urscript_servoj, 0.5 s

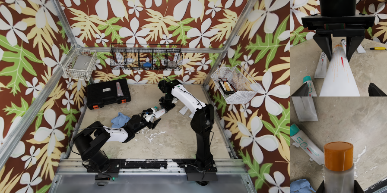R joints 29 120 115 -86 -6 81, 334 -97 153, -8 8 -99, -79 -61 1, 32. L joints -48 91 30 53 4 1, 282 -27 172, 60 -78 -15, -79 -61 0, 80. Camera -126 51 886, 63 -1 -78, 0 -100 1
servoj([0.5008, 2.0891, 2.0038, -1.5057, -0.1035, 1.4095]) # right
rq_move(168) # right
servoj([-0.8342, 1.5903, 0.5227, 0.9213, 0.0632, 0.0217]) # left
rq_move(38) # left

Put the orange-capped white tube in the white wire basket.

rq_move(181) # right
servoj([-0.8355, 1.5959, 0.5129, 0.9341, 0.0579, 0.0167]) # left
rq_move(35) # left
